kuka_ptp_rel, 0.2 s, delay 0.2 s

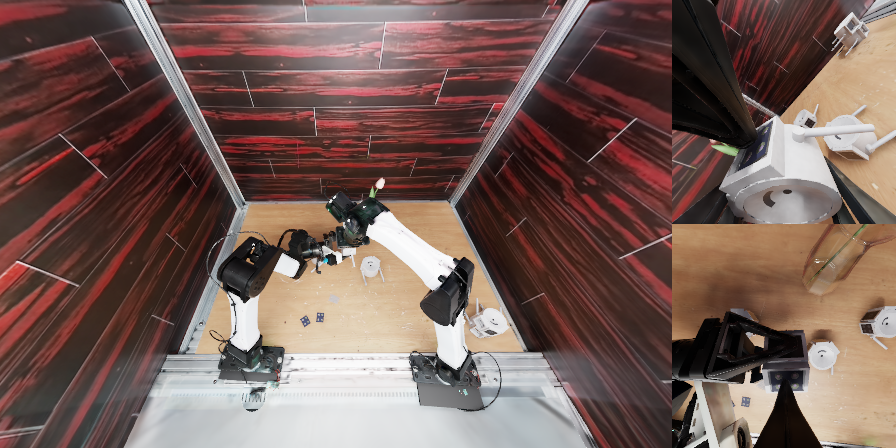R joints 45 119 122 -77 10 35, 338 4 204, 33 8 -94, 15 -99 -3, 0. L joints -22 116 46 70 55 55, 360 7 150, 21 -98 0, -57 -12 -82, 72. Camera -58 26 795, 63 4 -78, 5 -100 -1

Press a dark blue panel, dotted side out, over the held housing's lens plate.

R: PTP_REL {A1 -2.46, A2 -3.85, A3 -9.45, A4 9.32, A5 -6.14, A6 -3.04}
L: PTP_REL {A1 0.01, A2 0.19, A3 0.05, A4 -0.28, A5 -0.01, A6 -0.01}
L: GRIP(31.1)
